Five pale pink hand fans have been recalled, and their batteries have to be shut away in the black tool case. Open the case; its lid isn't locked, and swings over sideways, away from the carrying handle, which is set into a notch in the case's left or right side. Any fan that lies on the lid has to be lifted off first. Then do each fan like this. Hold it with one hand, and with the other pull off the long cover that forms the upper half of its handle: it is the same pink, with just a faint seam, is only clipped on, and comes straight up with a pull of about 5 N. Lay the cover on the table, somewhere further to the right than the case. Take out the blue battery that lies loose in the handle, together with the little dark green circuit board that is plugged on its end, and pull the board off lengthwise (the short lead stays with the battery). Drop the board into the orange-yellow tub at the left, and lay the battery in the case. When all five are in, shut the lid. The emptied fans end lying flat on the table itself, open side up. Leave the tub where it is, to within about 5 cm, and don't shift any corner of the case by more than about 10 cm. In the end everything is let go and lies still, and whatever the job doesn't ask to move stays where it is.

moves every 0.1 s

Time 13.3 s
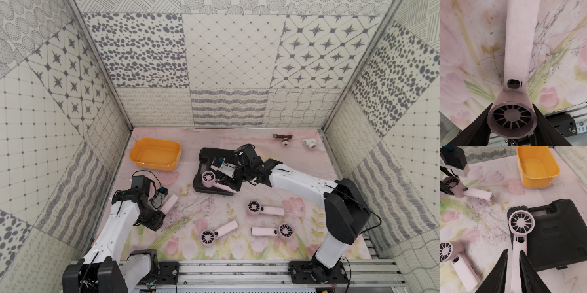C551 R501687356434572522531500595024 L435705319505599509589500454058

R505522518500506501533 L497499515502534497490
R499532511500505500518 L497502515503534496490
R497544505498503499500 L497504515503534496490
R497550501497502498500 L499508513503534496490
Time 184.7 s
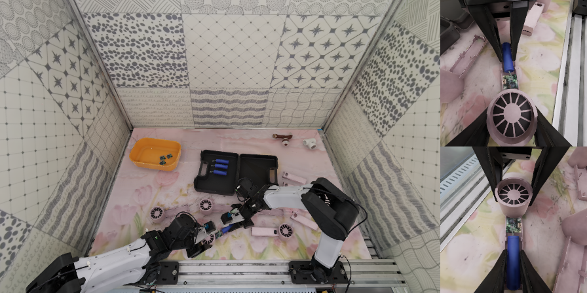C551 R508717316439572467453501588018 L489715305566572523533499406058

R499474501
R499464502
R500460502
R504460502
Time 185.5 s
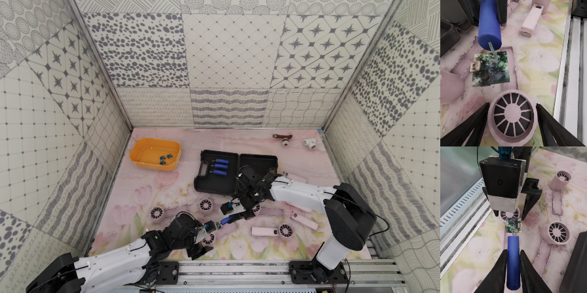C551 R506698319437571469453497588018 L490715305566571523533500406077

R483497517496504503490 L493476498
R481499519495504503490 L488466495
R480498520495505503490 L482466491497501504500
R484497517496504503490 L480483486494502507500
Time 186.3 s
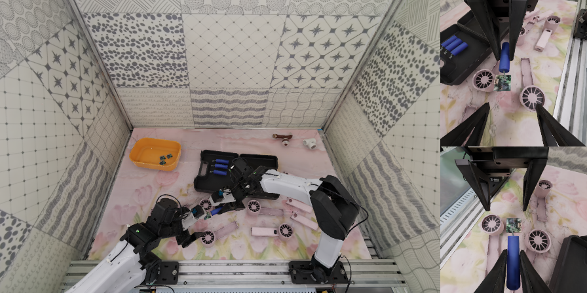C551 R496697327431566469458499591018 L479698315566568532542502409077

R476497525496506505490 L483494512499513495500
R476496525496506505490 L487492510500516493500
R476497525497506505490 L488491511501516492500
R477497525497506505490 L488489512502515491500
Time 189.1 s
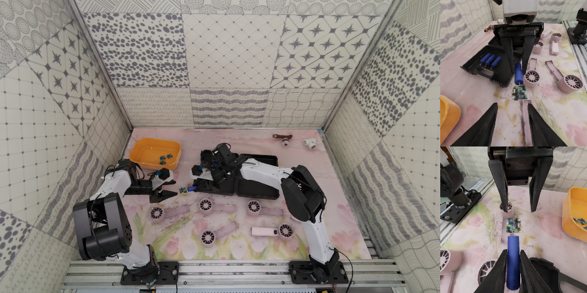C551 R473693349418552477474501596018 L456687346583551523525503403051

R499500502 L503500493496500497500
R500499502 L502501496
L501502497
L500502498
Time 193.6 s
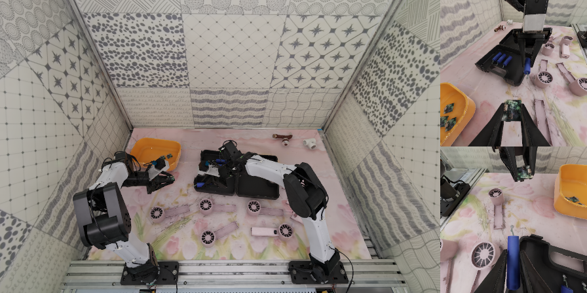C551 R482698357421560485485506599019 L450686358581551529532502405026

R520486520503507496490 L482508543494491504490
R519483521504507497490 L481509544494491504490
R518481521504507497490 L481510543494491504490
R519480521504507497490 L480510544494490504490
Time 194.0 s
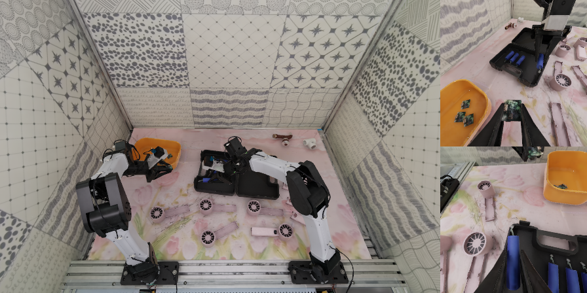C551 R488699364424565491494507600019 L446686371578553533539501408026

R519481521504507497490 L480510543494490504490
R519482521504508497490 L480511544494490504490
R519488520504508497490 L479511544494490505490
R518492519504508497490 L479512544494490505490
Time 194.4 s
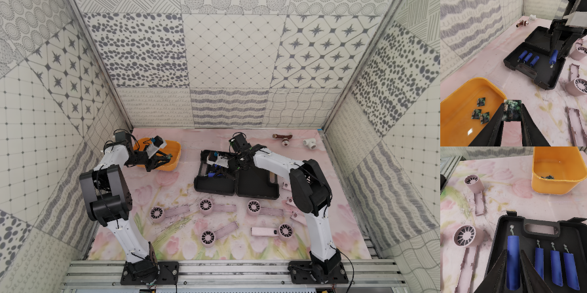C551 R494700371427568498502505600019 L442685384574556538545500411026

R515498516504508497490 L479512544494490505490
R512504514504508497490 L479513544494490505490
R508511509503508497490 L479516544494489504490
R506517506502508497490 L479520543494489504490
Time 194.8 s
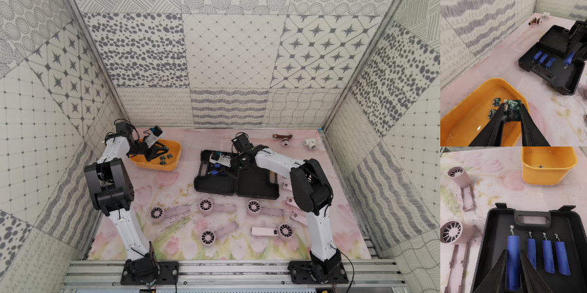C551 R498703374430572505510503600019 L438685397569558542552500415026

R504520504502506498490 L479527540494489504490
R502521504502504500490 L479533539495489505490
R500515503502502501490 L482530527495492504490
R500517502 L484532522496492504490
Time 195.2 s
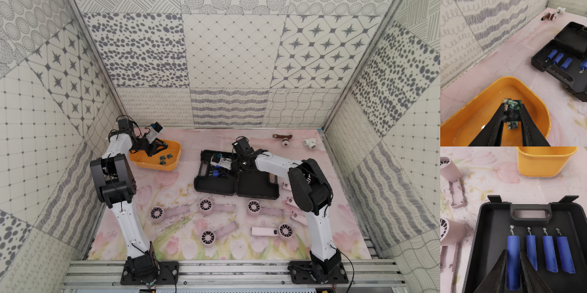C551 R499708375431572509513501599019 L435691406565561545558498418026

R500519501 L485532518497493504490
R500522500 L485533518498493505490
R500519499 L487531515498494504490
R500515498 L488530512498495504490
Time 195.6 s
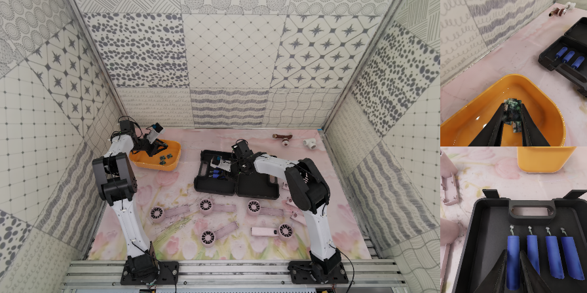C551 R498713376431572509513500599019 L433695410563562547561499421026

R501511499 L489529510498496503490
R501510499 L490530508497496503490
R501511498 L491532507496496503490
R501513497 L491532505496497502490
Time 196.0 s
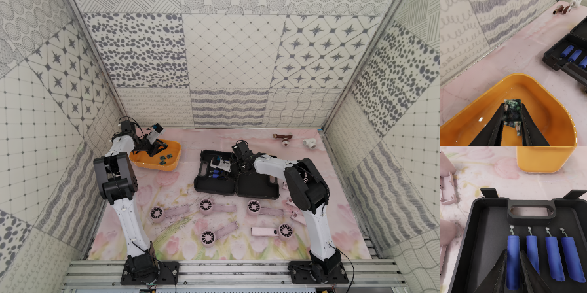C551 R498713376431571510513500599019 L432698412561562549562500422026

R502513496 L491532505496497502490
R502513497 L491532504496497502490
R501511497 L491529504497497502490
R501510497 L491526503497497502490
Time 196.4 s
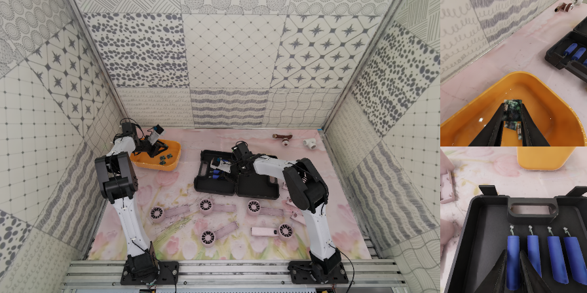C551 R498715376431572510513500599018 L432700413561562548562500422026

R501508497 L491523503497497502490
R502508497 L491523502496497502490
R502508497 L492523501496497502490
R502508497499500499514 L492520501496498502525
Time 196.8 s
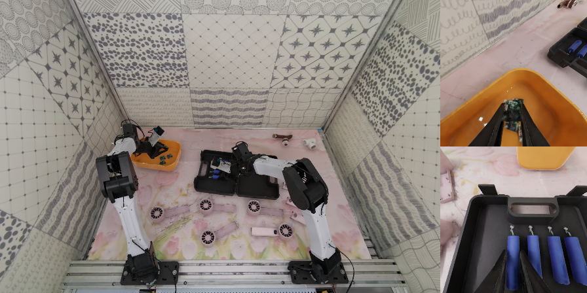C551 R498715376431572510513500599019 L432705413560564548563498422029

R501507497499500499512 L493511501498498502525
R501504498499500499509 L495503501500499501518
R501503499 L498497502
R501502499 L499496501
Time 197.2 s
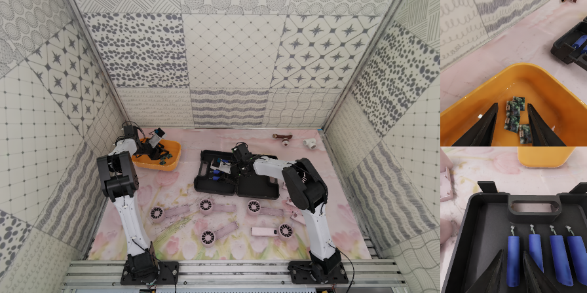C551 R498716376431572509513500599029 L431707413559565547564498423049

R501502499 L499496501
L499496501
L499496501
L499497501
L499497501
L500497501
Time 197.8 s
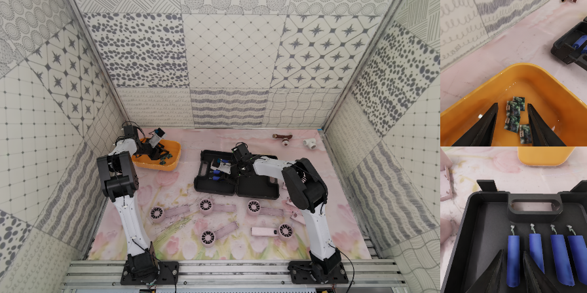C551 R499717375431572509514500599029 L431707413559565547564498423049

L500497501
L499497500
L499497500
L500497500
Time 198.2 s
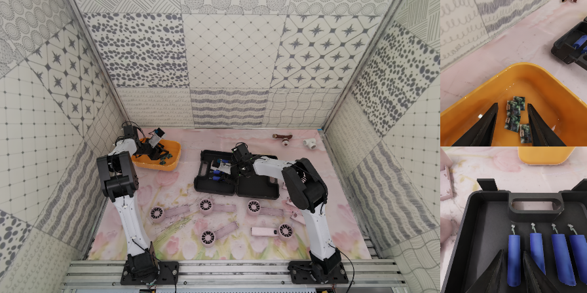C551 R499717375432572509514501599029 L431707413559565547564498423049

L500497501
L501497501
L501497500
L501498500
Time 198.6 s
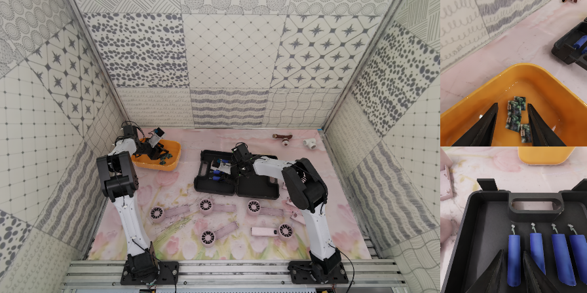C551 R499717375432572509514501599029 L431707413559565548564498423049

L501499499
L501499499
L501499499
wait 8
R499487500
R499475500
R499456501
R499440502
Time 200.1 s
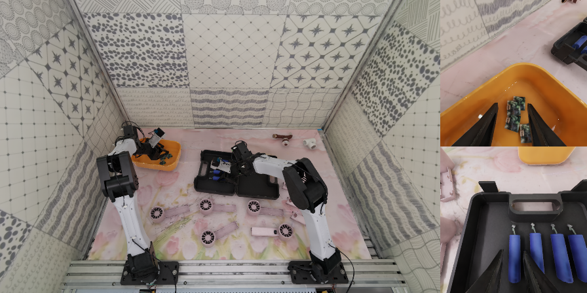C551 R499714375433574507514503599029 L431707413559565547564498423049

R506439496499508501540
R513444489497515501540 L500498501
R520457482494521500530 L500498501
R522470478491524499510
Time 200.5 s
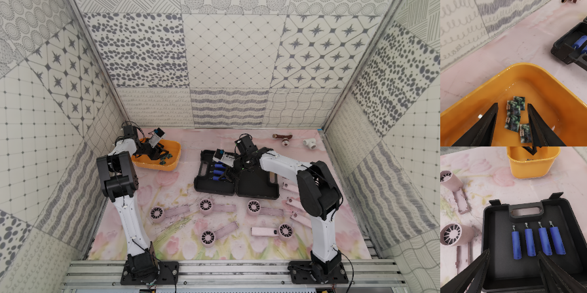C551 R503701373434574514527506596075 L431707413559565547564498423049

R522478478490525499505
R520479479491526500500
R520478480492526500500
R520477481493527501500
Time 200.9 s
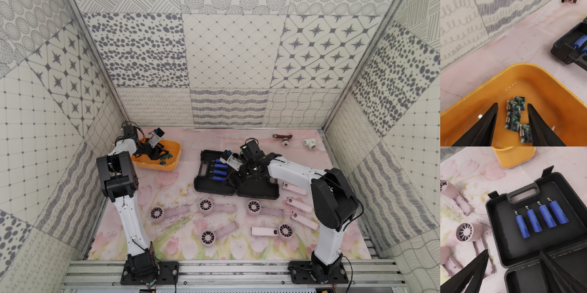C551 R510698365441578520550516585077 L431707413559565547564498423049

R521479482493527501500
R522482481493527501500
R523486480492527500500
R524489478492527500500
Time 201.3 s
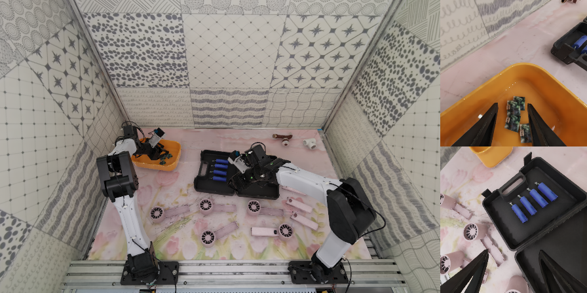C551 R517695359448581527570522568077 L431707413559565547564498423049

R525490478492527499500
R526491477492527499500
R526492478492527499500
R527493477491527499500
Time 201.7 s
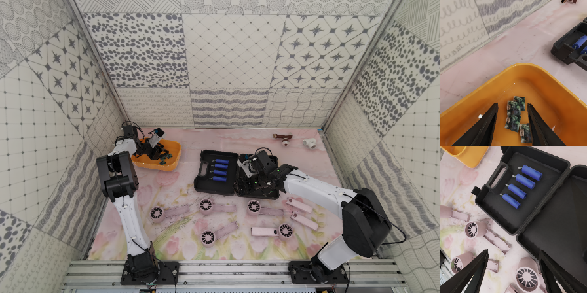C551 R524694352457585531585527546077 L431707413559565548564498423049

R528494476491527499500
R529495476491527499500
R529496475491527498500
R529496475491527498500
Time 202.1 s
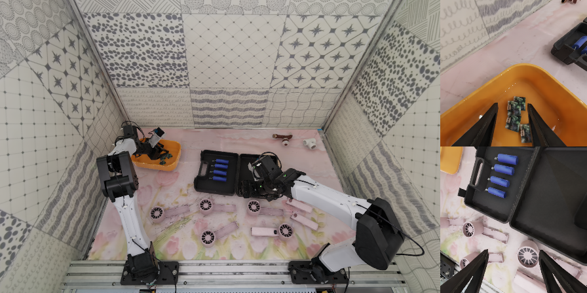C551 R531693346466589531594529520077 L431707413559565548564498423049

R529497475491527498500
R530498474491527498500
R531498474491528497500
R531498473491527497500
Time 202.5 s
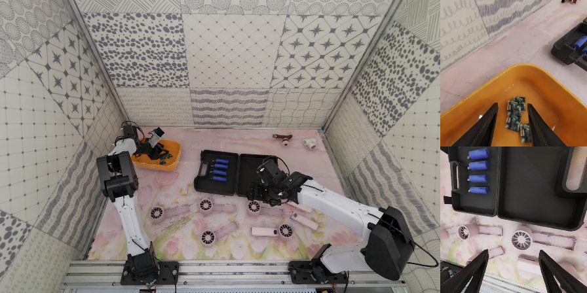C551 R538693339475592529596528493077 L431707413559565548564498423049

R531498473491527497500
R532499472491527497500
R533500472491527496500
R533501472490527496500
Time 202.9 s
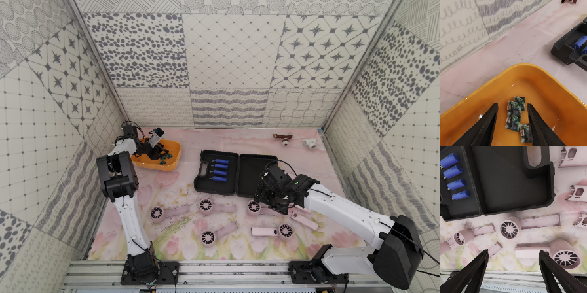C551 R545693332483595525591525466077 L431707413559565548564498423050

R533502472490527496500
R533504471490527496500
R534506471490527496500
R534507472490527496500
